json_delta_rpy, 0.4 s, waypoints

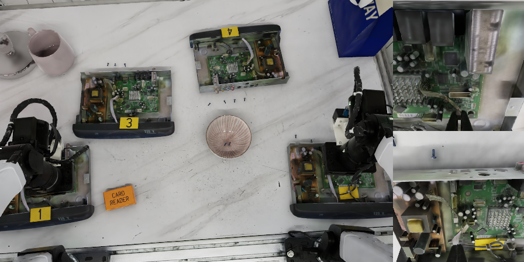R 185 -333 67, -3 0 -100, -10 -100 0, 0. L 191 313 30, -1 0 -100, 6 -100 0, 4. Camera 39 -1 833, 32 -2 -95, -7 -100 0

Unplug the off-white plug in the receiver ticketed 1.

{"right": {"position": {"x": 0.1, "y": -3.0, "z": -0.1}, "rotation": {"roll": 0.0, "pitch": -0.8, "yaw": 1.0}}, "left": {"position": {"x": 0.1, "y": 0.0, "z": 0.1}, "grip": 0.00}}
